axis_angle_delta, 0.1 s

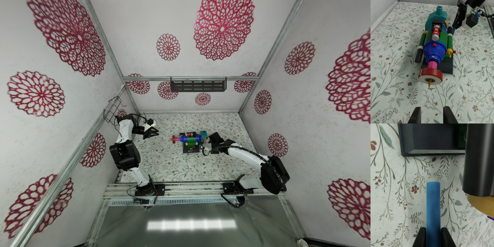R 280 -144 91, 47 15 -87, 88 1 47, 14. L 321 261 241, 16 -86 -49, -98 -17 -1, 23. Camera -137 65 878, 65 -1 -76, -2 -100 0

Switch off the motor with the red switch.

right position: 0.0 0.0 0.0; rotation: -0.18 -0.33 -0.93 0.1; gripper: 0.0
left position: 0.0 0.0 0.0; gripper: 2.2
